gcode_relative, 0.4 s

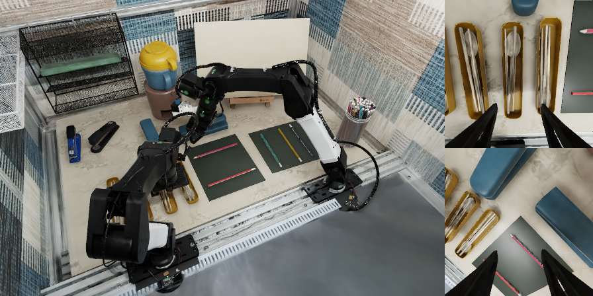R 338 58 94, 9 28 -96, 70 -70 -14, 70. L 181 218 69, 27 -3 -96, -4 -100 2, 68. Camera -382 294 851, 61 -28 -74, -42 -91 0

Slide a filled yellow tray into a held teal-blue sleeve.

T1 G91 G1 X36.9 Y-29.7 Z-0.8 A1.8 B-5.2 C15.5 S70.4
T2 G91 G1 X-9.4 Y-23.7 Z-2.1 A-0.4 B-2.5 C0.1 S67.6
